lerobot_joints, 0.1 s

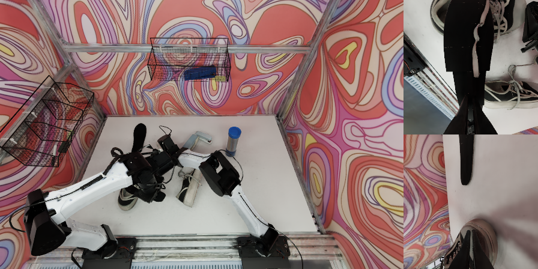R joints 46 143 106 -1 -29 61, 380 209 42, 12 83 -55, 5 -56 -83, 2. L joints -50 82 70 -77 -6 -114, 168 132 152, 8 5 -100, 90 -43 5, 7. Camera -118 -57 873, 63 -1 -78, -1 -100 0
{"right_j1.pos": 45.5, "right_j2.pos": 143.4, "right_j3.pos": 106.0, "right_j4.pos": -1.4, "right_j5.pos": -29.1, "right_j6.pos": 60.7, "right_grip.pos": 2, "left_j1.pos": -50.1, "left_j2.pos": 82.3, "left_j3.pos": 70.1, "left_j4.pos": -76.8, "left_j5.pos": -6.0, "left_j6.pos": -114.1, "left_grip.pos": 7}

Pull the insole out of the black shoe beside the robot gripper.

{"right_j1.pos": 45.6, "right_j2.pos": 144.4, "right_j3.pos": 105.6, "right_j4.pos": -5.8, "right_j5.pos": -29.0, "right_j6.pos": 60.8, "right_grip.pos": 3, "left_j1.pos": -50.2, "left_j2.pos": 82.4, "left_j3.pos": 70.2, "left_j4.pos": -76.0, "left_j5.pos": -5.2, "left_j6.pos": -114.1, "left_grip.pos": 0}
